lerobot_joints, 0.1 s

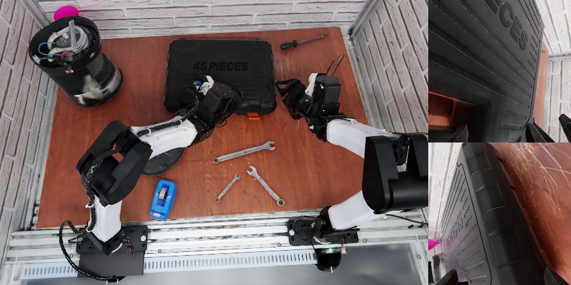R joints 2 96 42 18 -22 59, 428 -227 97, 73 41 -54, -33 -49 -81, 74. L joints -44 117 71 13 -7 -75, 414 -68 97, 68 -49 -55, 22 -58 79, 50. Camera -21 19 856, 35 -2 -94, -4 -100 1
{"right_j1.pos": 2.2, "right_j2.pos": 95.9, "right_j3.pos": 42.5, "right_j4.pos": 18.1, "right_j5.pos": -22.2, "right_j6.pos": 58.6, "right_grip.pos": 79, "left_j1.pos": -43.7, "left_j2.pos": 117.4, "left_j3.pos": 71.4, "left_j4.pos": 12.7, "left_j5.pos": -7.5, "left_j6.pos": -74.6, "left_grip.pos": 54}

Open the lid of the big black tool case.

{"right_j1.pos": 2.2, "right_j2.pos": 96.0, "right_j3.pos": 42.6, "right_j4.pos": 18.2, "right_j5.pos": -22.2, "right_j6.pos": 58.6, "right_grip.pos": 80, "left_j1.pos": -43.5, "left_j2.pos": 117.5, "left_j3.pos": 71.7, "left_j4.pos": 12.8, "left_j5.pos": -7.1, "left_j6.pos": -74.4, "left_grip.pos": 53}
